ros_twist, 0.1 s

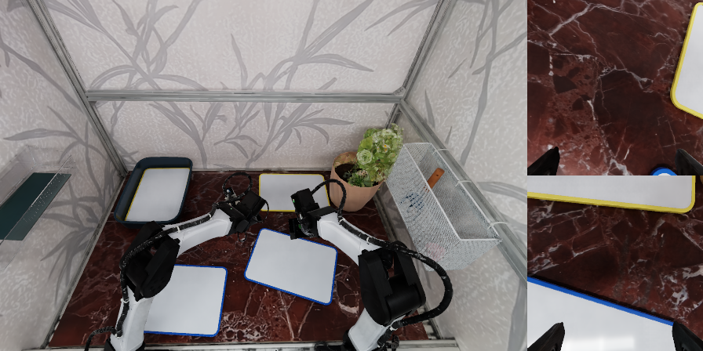R 374 -219 89, 45 -13 -88, 1 -99 16, 83. L 430 22 80, 63 6 -77, 34 -92 21, 84. Camera -121 -34 888, 69 -3 -73, -2 -100 2

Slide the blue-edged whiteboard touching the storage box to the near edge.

right_twist: {linear: {x: 0.060, y: 0.120, z: -0.065}, angular: {x: 0.20, y: -0.04, z: -0.35}}
right_gripper: {position: 0.084}
left_twist: {linear: {x: 0.139, y: 0.001, z: -0.008}, angular: {x: 0.10, y: -0.20, z: -0.40}}
left_gripper: {position: 0.085}
